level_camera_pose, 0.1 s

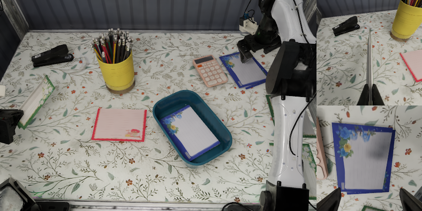R 331 622 651, 3 99 15, 92 -8 38, 88. L -392 561 372, 24 50 83, 96 -1 -28, 4. Camera 704, -1 82 58, 100 2 0
R583656413503599515592492538088 L402640343524550583596499472004

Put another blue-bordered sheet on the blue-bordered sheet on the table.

R582653412503599516592492538089 L402640343524551583596499472000
